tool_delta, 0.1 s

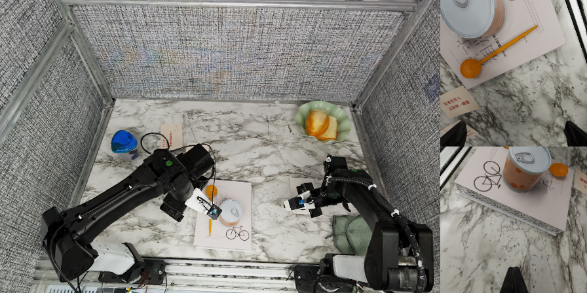R 220 823 323, -74 68 3, -23 -29 93, 0. L -93 749 310, 8 99 11, -54 13 -83, 92. Camera 933, 0 83 56, 100 0 0

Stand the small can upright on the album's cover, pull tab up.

R500500500500500500500 L501497497502500500501
